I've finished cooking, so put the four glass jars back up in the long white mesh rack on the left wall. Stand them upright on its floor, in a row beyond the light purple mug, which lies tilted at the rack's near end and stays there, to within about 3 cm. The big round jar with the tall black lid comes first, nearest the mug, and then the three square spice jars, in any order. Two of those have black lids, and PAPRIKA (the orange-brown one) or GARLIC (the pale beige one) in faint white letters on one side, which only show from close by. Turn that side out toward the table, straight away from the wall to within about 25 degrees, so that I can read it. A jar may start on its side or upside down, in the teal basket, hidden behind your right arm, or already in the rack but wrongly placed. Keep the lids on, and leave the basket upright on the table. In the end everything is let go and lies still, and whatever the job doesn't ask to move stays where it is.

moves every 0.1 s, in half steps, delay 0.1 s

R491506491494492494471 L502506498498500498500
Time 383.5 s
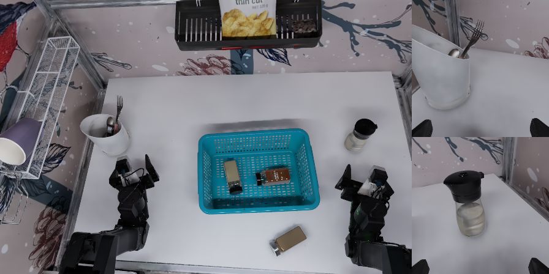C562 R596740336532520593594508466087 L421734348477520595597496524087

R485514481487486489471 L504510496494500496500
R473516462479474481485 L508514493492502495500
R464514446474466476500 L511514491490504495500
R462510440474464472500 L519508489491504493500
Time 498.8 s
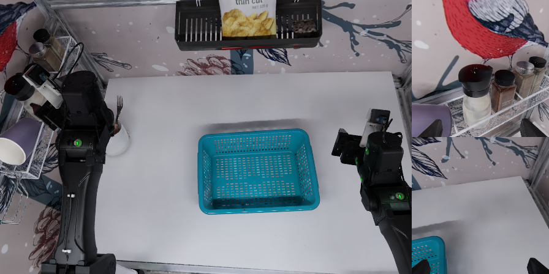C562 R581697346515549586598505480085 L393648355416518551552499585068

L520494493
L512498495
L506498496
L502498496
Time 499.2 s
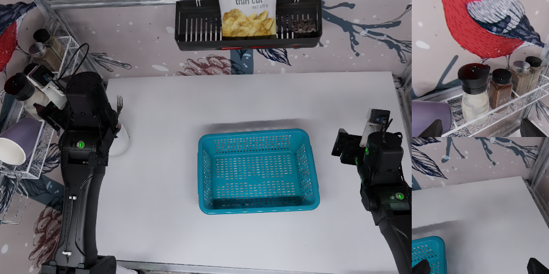C562 R581697346515549586598505480085 L395648355416518551552499585068

L502496498
L502496498
L504496500
hold
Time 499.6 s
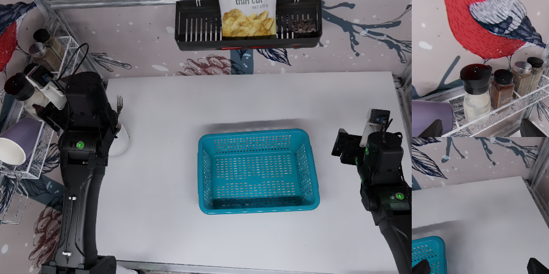C562 R581697346515549586598505480085 L395647354416517551551499586068

L502504504
L500506506
L500506506
L500506506
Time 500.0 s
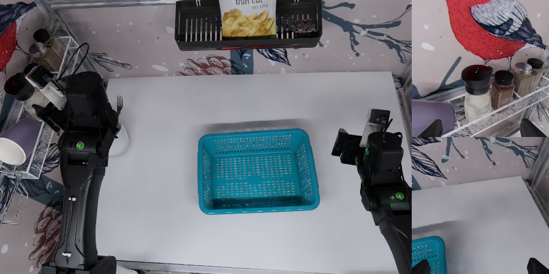C562 R581697346515549586598505480085 L396647354415517551551499586068

L500506506
L500506506
L500504504
L500502504
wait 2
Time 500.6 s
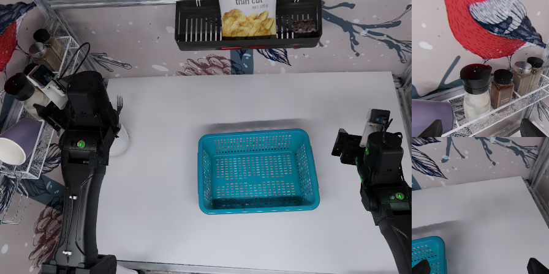C562 R581697346515549586598505480085 L396647354415517550551500586068

hold
hold
hold
hold
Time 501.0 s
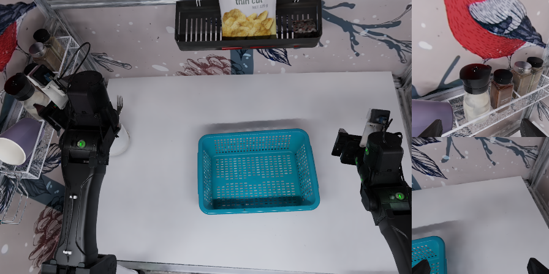C562 R581697346515549586598505480085 L396647354415517550551500586068

hold
hold
hold
hold
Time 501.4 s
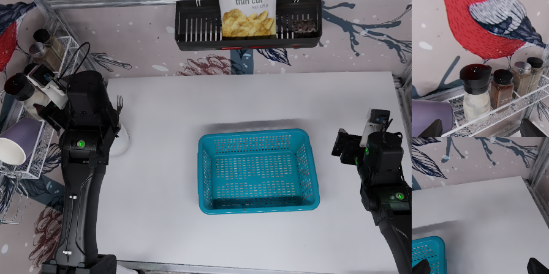C562 R581697346515549586598505480085 L396647354415517550551500586068

hold
hold
hold
hold
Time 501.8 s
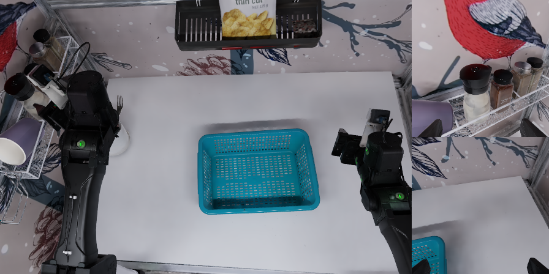C562 R581697346515549586598505480085 L396647354415517550551500586068

done
